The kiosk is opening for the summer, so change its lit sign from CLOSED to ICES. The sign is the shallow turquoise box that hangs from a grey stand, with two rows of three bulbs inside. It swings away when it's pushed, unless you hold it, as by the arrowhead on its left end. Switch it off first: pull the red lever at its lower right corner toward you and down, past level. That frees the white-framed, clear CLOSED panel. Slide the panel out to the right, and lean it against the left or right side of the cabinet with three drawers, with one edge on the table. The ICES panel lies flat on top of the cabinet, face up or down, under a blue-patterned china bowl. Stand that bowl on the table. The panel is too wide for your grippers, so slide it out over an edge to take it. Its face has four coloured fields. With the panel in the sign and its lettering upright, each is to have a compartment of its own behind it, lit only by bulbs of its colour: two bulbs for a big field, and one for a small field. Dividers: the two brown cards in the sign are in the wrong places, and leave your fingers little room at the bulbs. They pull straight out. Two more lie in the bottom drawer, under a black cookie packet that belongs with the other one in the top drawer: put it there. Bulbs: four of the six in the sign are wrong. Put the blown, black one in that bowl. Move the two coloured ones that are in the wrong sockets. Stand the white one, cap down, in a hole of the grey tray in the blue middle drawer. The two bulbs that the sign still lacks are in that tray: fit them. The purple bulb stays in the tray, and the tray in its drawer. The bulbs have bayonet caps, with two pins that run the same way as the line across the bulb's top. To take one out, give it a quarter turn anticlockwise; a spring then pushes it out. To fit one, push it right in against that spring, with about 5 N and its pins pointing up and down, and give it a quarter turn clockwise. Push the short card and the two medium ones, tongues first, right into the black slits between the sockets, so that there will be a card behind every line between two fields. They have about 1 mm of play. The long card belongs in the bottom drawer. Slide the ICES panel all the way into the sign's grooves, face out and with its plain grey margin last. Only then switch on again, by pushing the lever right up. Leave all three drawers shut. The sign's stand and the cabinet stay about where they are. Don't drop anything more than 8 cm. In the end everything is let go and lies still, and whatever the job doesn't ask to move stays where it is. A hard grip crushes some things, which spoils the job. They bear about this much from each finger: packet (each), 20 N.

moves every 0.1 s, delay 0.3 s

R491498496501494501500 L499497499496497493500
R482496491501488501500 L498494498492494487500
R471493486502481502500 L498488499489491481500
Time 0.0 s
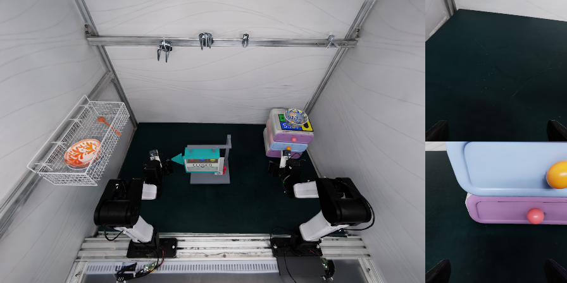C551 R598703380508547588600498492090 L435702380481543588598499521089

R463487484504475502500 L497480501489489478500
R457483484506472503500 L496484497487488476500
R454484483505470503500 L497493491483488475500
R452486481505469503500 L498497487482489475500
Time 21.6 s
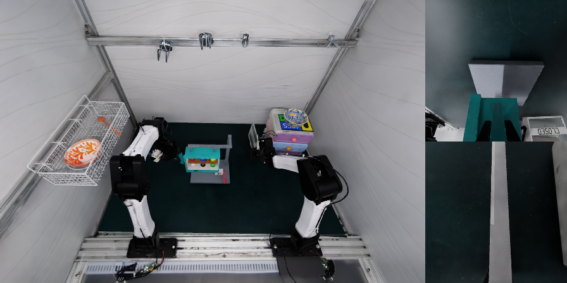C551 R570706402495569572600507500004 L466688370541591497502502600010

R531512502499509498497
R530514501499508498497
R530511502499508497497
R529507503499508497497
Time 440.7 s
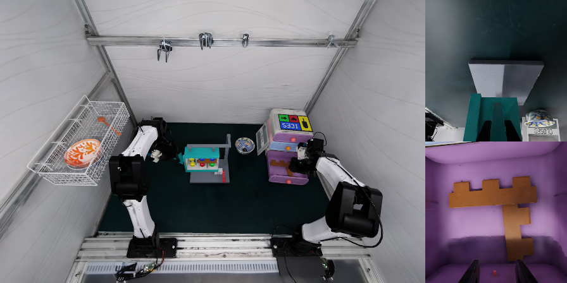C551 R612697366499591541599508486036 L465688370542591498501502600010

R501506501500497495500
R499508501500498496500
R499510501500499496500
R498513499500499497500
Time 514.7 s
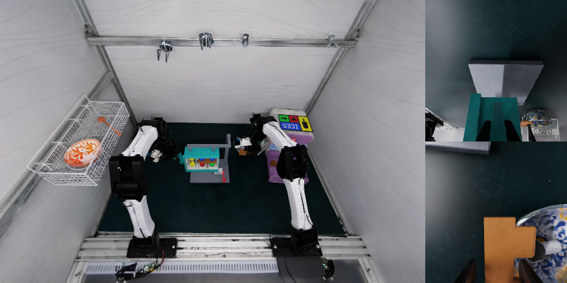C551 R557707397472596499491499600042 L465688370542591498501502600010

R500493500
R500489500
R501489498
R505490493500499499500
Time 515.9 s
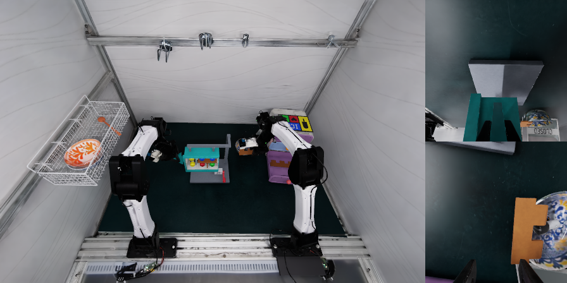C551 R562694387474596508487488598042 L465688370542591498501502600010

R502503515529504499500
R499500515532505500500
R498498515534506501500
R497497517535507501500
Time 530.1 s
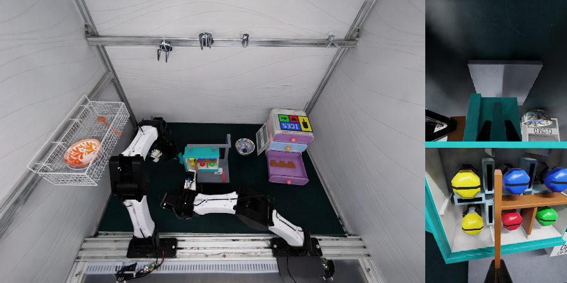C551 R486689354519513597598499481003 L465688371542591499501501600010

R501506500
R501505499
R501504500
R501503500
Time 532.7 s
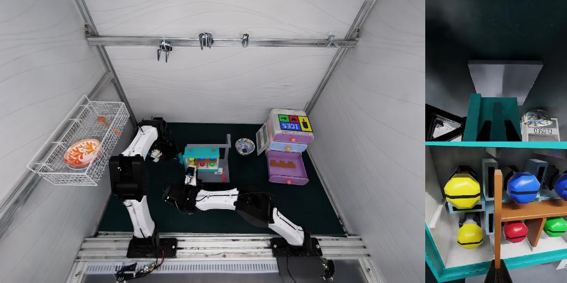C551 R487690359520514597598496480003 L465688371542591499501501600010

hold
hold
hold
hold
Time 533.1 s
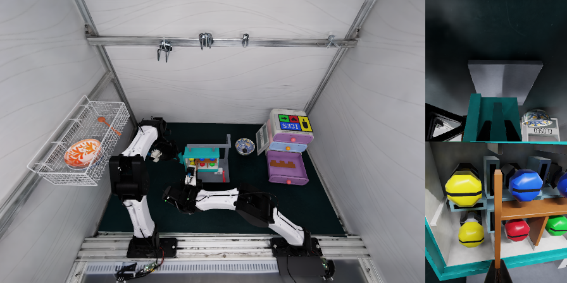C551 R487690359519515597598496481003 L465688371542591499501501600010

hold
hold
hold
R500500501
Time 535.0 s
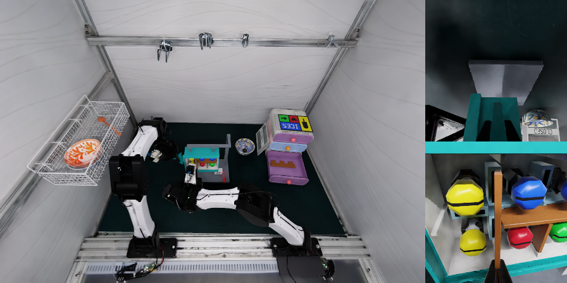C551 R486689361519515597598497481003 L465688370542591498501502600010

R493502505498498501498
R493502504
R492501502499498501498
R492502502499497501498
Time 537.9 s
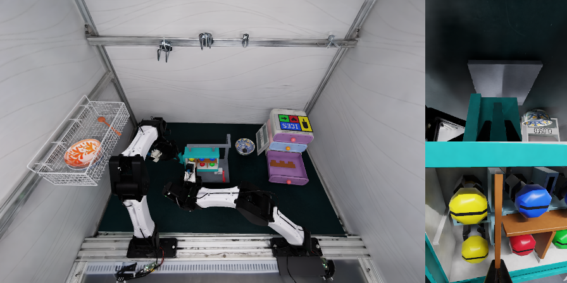C551 R486688363520514597598496481003 L465688371542591499501501600010

R497496503
R497495503
R498495502501498501498
R498496502500496501498
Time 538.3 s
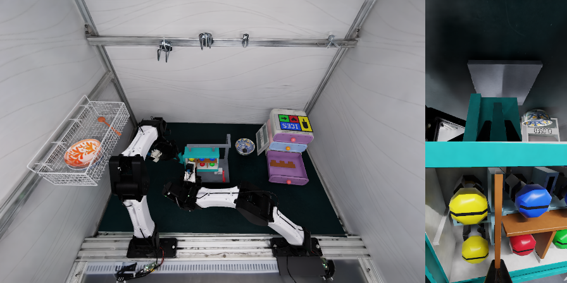C551 R486688363520514597598497480003 L465688371542591499501501600010

R499496501499494501498
R500496499497492501498
R500495497496491501498
R499496497496491502498
R500496497497491502498
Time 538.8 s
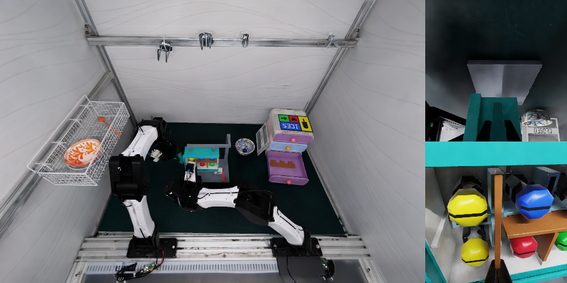C551 R486689363519513597598498481003 L465688371542591499501501600010

R500496497498490502498
R501497497498490502498
R500497498499490503498
R500497498499489503498 L500500502
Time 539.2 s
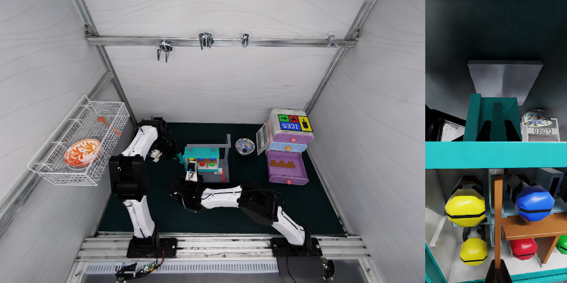C551 R486688363513516598599497487003 L465688371542591498501501600010

R501497499499489503498 L500500504
R500497501499491504498 L500500505503501500490
R498497502500493505498 L499500506504501500490
R497498501501495505498 L499500506504501500490
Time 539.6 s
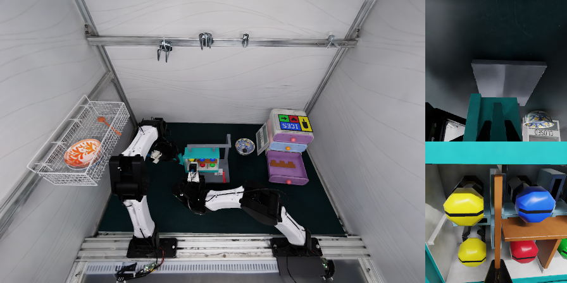C551 R487688362507515599600497493003 L465688369542591496500505600010

R497498501502496506498 L500500506503501500490
R498498501502496504498 L500500505503501500490
R499498501502496502498 L500500504
R500499501502496500498 L500500504
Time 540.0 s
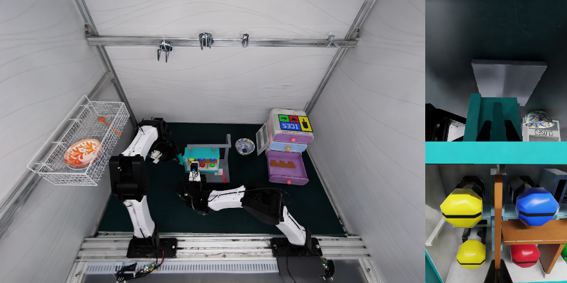C551 R487689363503515599600498497003 L465688369542591496500504600010

R501499501502497499498 L500500503
R500499502503497500498 L500500503
R499499502503498502498 L500500502
R498500503504498503498
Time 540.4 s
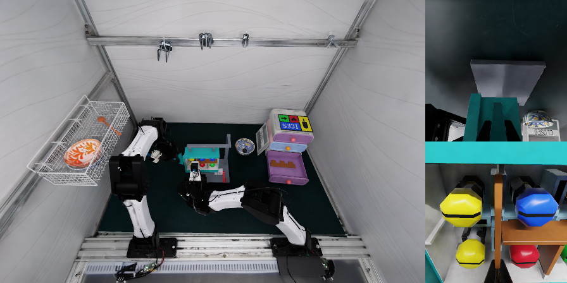C551 R487689364502514599600497498003 L465688370542591497500503600010

R497500503504498505498
R497500501503498505498
R497499500502498505498 L500500498
R498500499502498505498 L500500497
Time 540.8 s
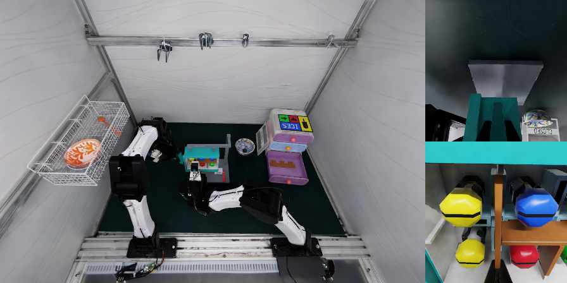C551 R487689365502512599600497498003 L465688371542591499501501600010

R498500499501498505498 L501500497
R498499499501498504498 L501500497
R498499499501498504498 L501500497
R498500499501498504498 L501500497
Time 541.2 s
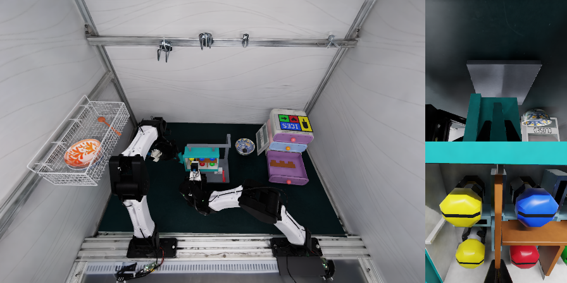C551 R487689365502511599600498498003 L465688371542591499501500600010

R498500499501498504498 L500500497
R498499499501499503498 L500500497
R498500499501499503498 L500500497
R498500499 L500500497
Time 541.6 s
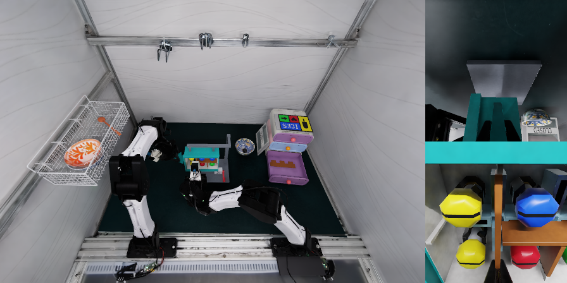C551 R487689365501511599600499499003 L465688371542591499501500600010

R498499498 L500500497
R498499499 L500500497
R498499498 L500500497
R499499499 L500500497
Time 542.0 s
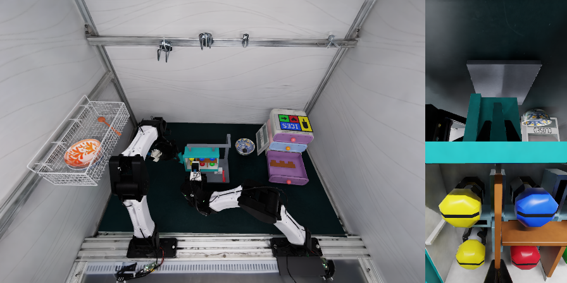C551 R487689365500510599600500500003 L465688371542591499501500600010

R500500501 L500500497
R500501504502500500498 L500500497
R500501505 L500500497
R500501506503500500498 L500500498
R500502508503499499498 L500500498
R500502509503499499498 L500500498
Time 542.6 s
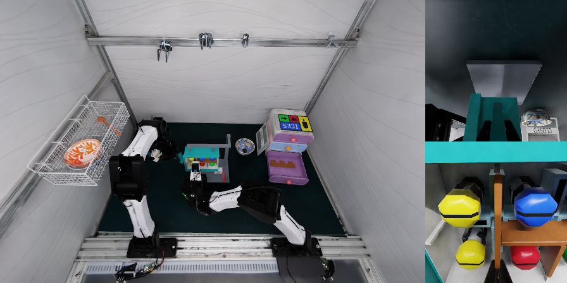C551 R487689366501509600600500499003 L465688371542591499501500600010

R500502508 L500500498
R500502507 L500500498
R500502506 L500500498
R500502506 L500500498
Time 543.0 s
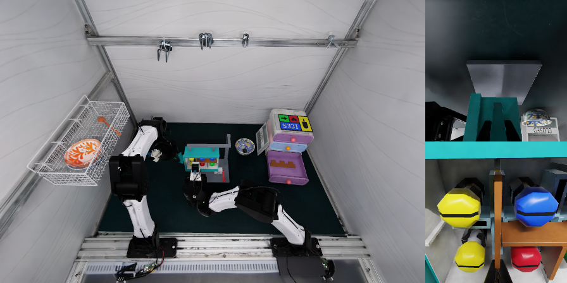C551 R487689366501506600600500499003 L465688371542591499501500600010

R500502506 L500500498
R499502505 L500500498
R500502503 L500500498
R500502503 L500500498
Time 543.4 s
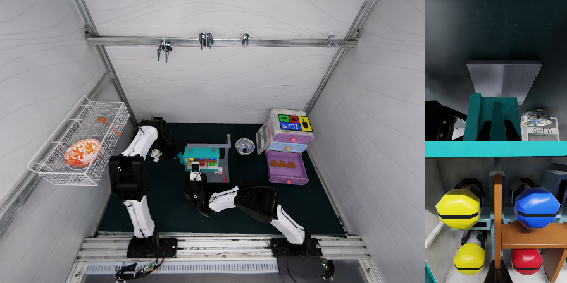C551 R487689367501505600600500499003 L465688371542591499501500600010

R500502503 L500500498
R499502502 L500500498
R499502502 L500500498
R500502502
R500502502
R500502502
R499502502
R499502502
R499501501
R499501499
R499501499499500499514
R499501499499500499514
R500501499499500499511
R499504495498500496500 L500500505503501500490
R499504494498500495500 L500500505503501500490
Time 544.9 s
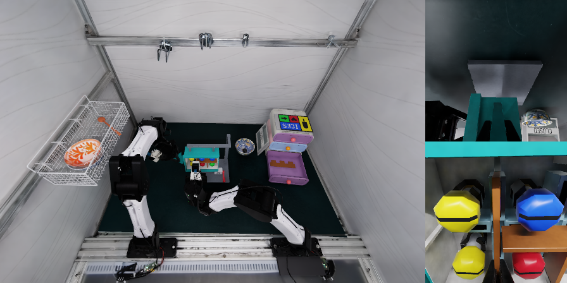C551 R487689368500505600600502500010 L465688370542591498501502600010

R499504494498500495500 L500500505503501500490
R500504490498500495500 L500500505503501500490
R500504486499500495500 L500500505503501500490
R501504485499501495500 L500500505
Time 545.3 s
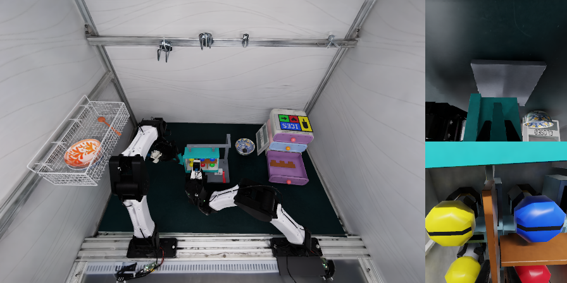C551 R487688369500504600600504500015 L465688369542591497500504600010

R502503485499501495500 L500500505503501500490
R502503483499501495500 L500500505
R502503482499500496500 L500500505
R502503481499500496500 L500500505
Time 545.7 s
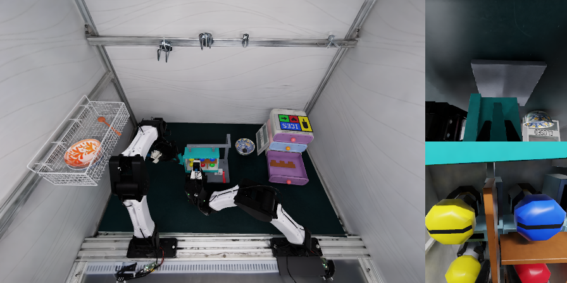C551 R487688368500505600600504500015 L465688369542591496500504600010

R502502480499500496500 L500500505
R503500482499501497500 L500500505
R503500485499501497500 L500500504
R503499488499501497500 L500500504
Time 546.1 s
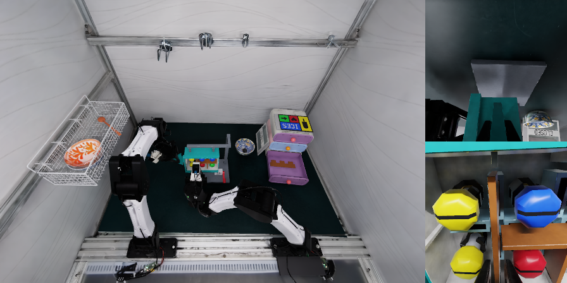C551 R487689366500505600600503500015 L465688369542591496500504600010

R504500490500501496500 L500500504
R504500490500501496500 L500500504
R504500490500501497500 L500500504
R503499492 L500500504
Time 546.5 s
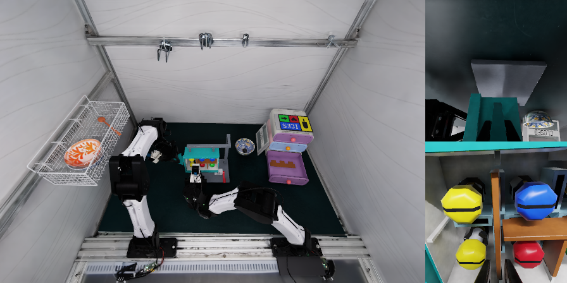C551 R487689364500505600600503500015 L465688369542591496500504600010

R504498497 L500500504
R506499501500502498500 L500500503
R505501502 L500500502
R504502502
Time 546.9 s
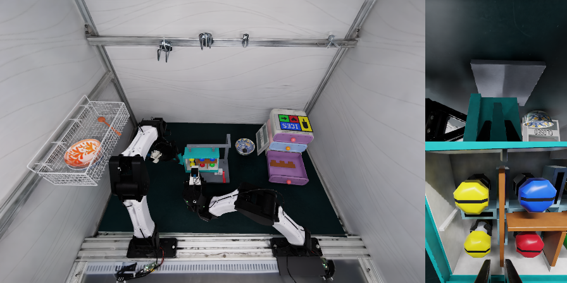C551 R486689361498506600600502502015 L465688370542591497500503600010

R503501502
R502501502
hold
hold
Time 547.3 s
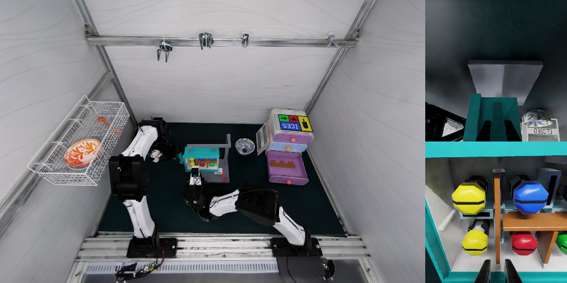C551 R487689361500506600600501500015 L465688370542591498501501600010

hold
R500500500500500500494
R500500501500500500494
R500500501500500500487
R501500501500500500490
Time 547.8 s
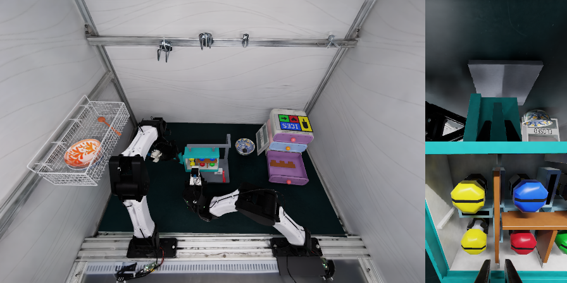C551 R487689361500506600600500500014 L465688370542591498501501600010

R501500504
R500500507
R500500508
R499500509
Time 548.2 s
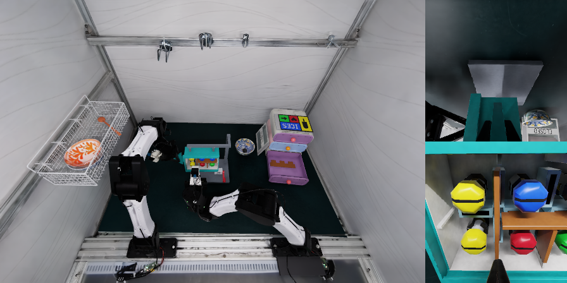C551 R487689361500506600600500500000 L465688370542591498501501600010

R497500509
R495500507
R494500505
R494499503
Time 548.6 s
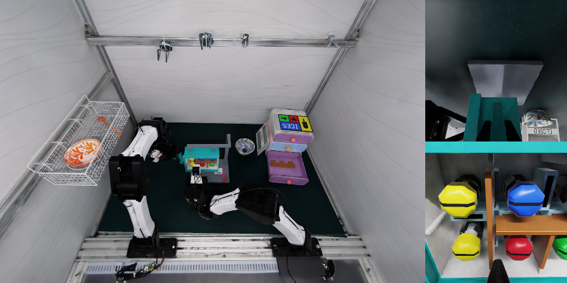C551 R488689363501506600600499499000 L465688370542591498501501600010

R493499502
R493499502
R494500502
R496502502
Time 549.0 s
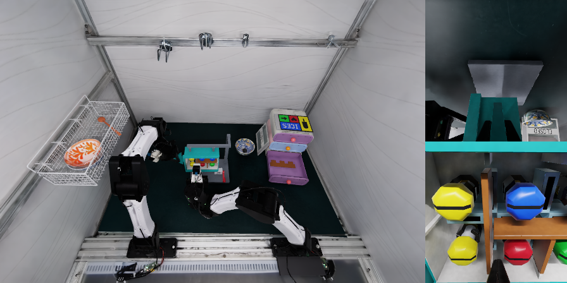C551 R489689364501506600600499499000 L465688370542591498501501600010

R497502501
R497503501
R497503501
R497503500
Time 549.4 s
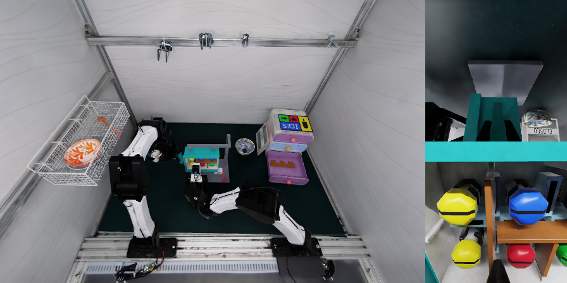C551 R488689365501506600600499499000 L465688371542591499501501600010

R497503500
R497503500
R498503500
R498503499
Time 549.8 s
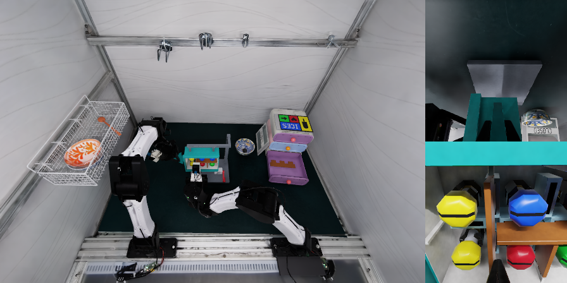C551 R488688365501506600600500499000 L465688371542591499501501600010

R498503499 L500500498
R497504493 L500500498
R497504486 L500500498
R499504476 L500500498
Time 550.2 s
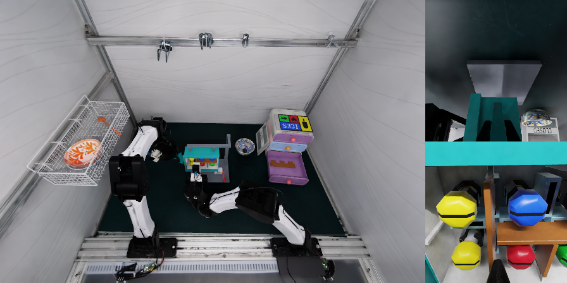C551 R488688365502505600600500498000 L465688371542591499501500600010

R501504465 L500500498
R515508461497499499500
R533509465494502500500
R540500481495506501500
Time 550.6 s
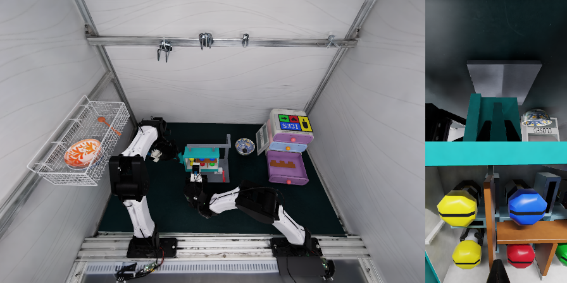C551 R486689362500505600600500500000 L465688371542591499501500600010

R545491488495508504500
R549492487495508504500
R558501484493508501500
R549501488495507500500
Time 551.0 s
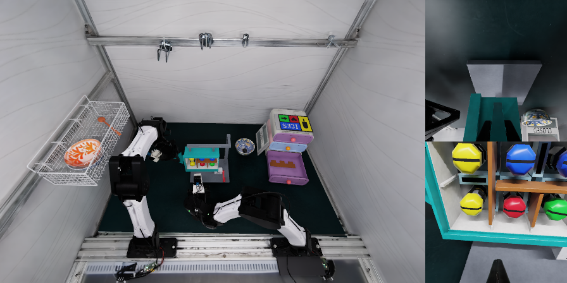C551 R490694353495512599600498505000 L465688371542591499501500600010

R548502487495507500500
R550504486494506500500
R558505483493506499500
R549501486495506499500
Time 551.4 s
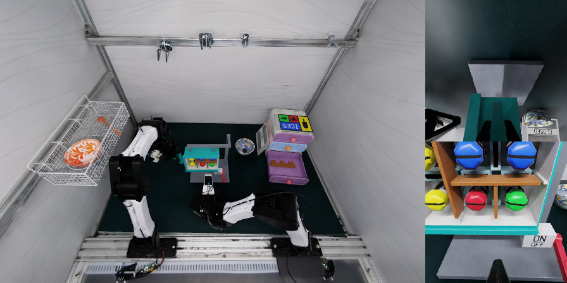C551 R501695350497519598600501503000 L465688370542591498501502600010

R549501486496506499500
R552503485495506499500
R560506483494506497500
R551502486496505498500
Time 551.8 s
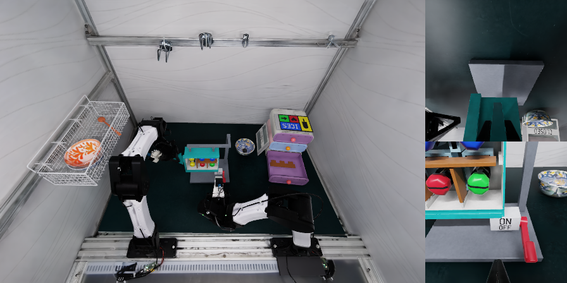C551 R512698346499527596600502501000 L465688370542591498501502600010

R550501489496505498500
R554503491496505498500
R561503492495505497500
R551500494497505497500
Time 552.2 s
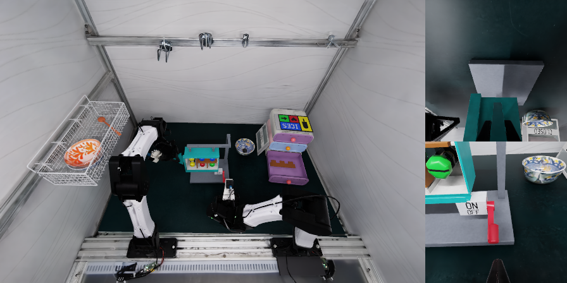C551 R524700342500536593600503499000 L465688370542591498501502600010

R551500498496505497500
R552502501495505496500
R562504502494505495500
R549501501496504495500
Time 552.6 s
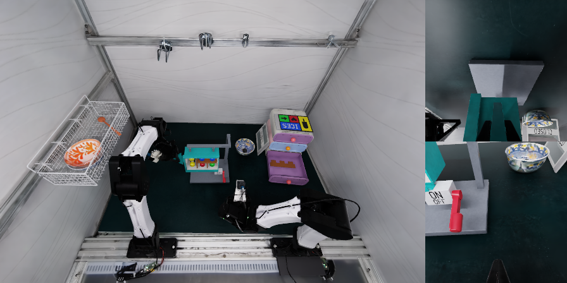C551 R535702339500543590600504498000 L465688370542591498501502600010

R546502502496503494500
R548504504495502493500
R558506507493503492500
R548503504495502493500
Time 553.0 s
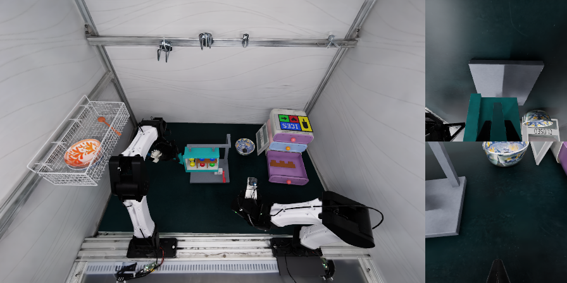C551 R548702341502549587600507494000 L465688370542591498501502600010

R544504503494500493500
R546508502492499492500
R555510503491500492500
R543510499492499492500
